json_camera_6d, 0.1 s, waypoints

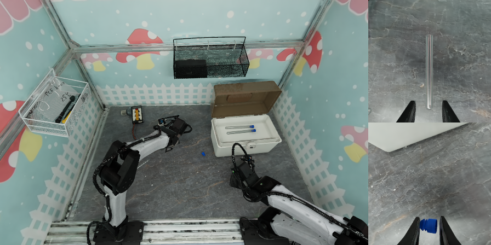R 250 262 839, -1 11 99, 96 26 -2, 21. L -97 100 949, -24 13 96, 91 -31 27, 34. Camera 884, -1 -62 -78
{"right": {"position": [0.250, 0.262, 0.839], "rotation": [0.263, -0.959, 0.108, 0.965, 0.262, -0.021], "gripper": 0.021}, "left": {"position": [-0.097, 0.100, 0.949], "rotation": [-0.333, -0.942, 0.041, 0.913, -0.311, 0.266], "gripper": 0.034}}

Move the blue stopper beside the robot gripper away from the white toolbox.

{"right": {"position": [0.200, 0.261, 0.853], "rotation": [0.191, -0.980, 0.053, 0.978, 0.194, 0.070], "gripper": 0.000}, "left": {"position": [-0.097, 0.100, 0.949], "rotation": [-0.333, -0.942, 0.039, 0.914, -0.312, 0.261], "gripper": 0.033}}
